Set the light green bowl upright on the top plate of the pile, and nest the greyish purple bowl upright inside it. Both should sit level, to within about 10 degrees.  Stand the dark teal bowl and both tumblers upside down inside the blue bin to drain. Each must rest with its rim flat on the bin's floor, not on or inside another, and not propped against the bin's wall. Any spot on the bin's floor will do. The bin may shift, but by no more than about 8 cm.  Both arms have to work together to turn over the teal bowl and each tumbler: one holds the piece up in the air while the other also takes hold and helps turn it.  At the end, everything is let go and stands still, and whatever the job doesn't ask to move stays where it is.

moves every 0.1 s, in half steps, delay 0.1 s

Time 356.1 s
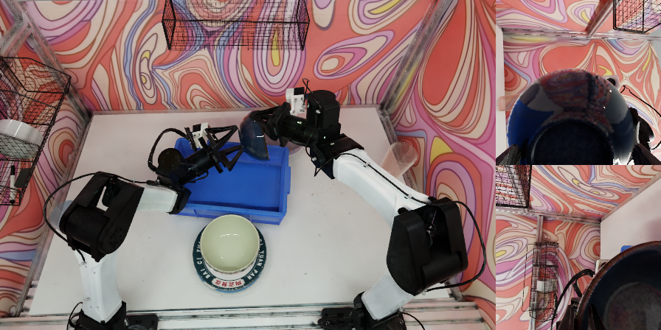C556 R502642385417521552526596503009 L497658379585479549479402495087

R495504494 L515502499
R495504494 L517502498
R495504494 L516502497499502503488
R495504494 L516500497501502502488
R495504494 L516496497501504502484
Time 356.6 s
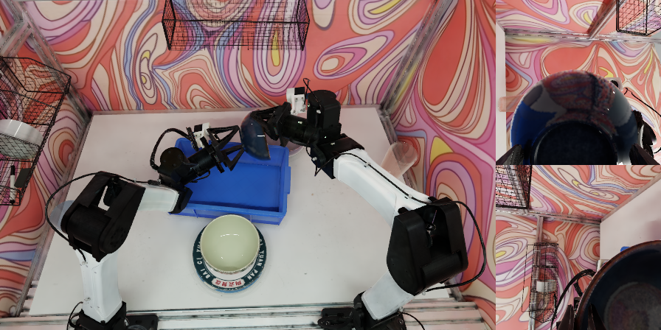C556 R503642385418521553526596504009 L498659380584480550479402497079

R495504494 L515490495504504500490
R492504493 L514490493504504500460
R492504493 L514488491504504500460
R492502493 L515490490502506499460
R492502493 L515490490502506499460
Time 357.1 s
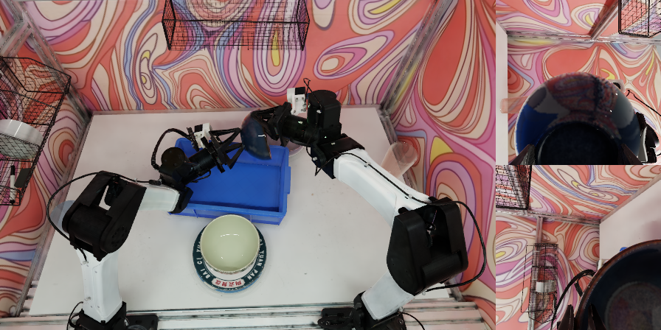C556 R503642385418521553527596504009 L498660381584481551480402497063

R492502493 L514490491502506499460
R492502493 L514490491
R492502493 L514490491
R492502493 L512490492
R492504493 L512490492
R492504493 L512492492
R492504493 L512492492
R492504493 L512490492
R492504493 L512490492
R492504493 L510492493
R492504493 L510492493
R492504493 L511492490
R492504493 L511492490
R492504493 L509492491
R497504493497496508492 L509492491501504506490
R499504494496496515492 L509490491500504513490
R506504495493496528492 L509488491497504526490
R508500494494494538492 L506484490496502538490
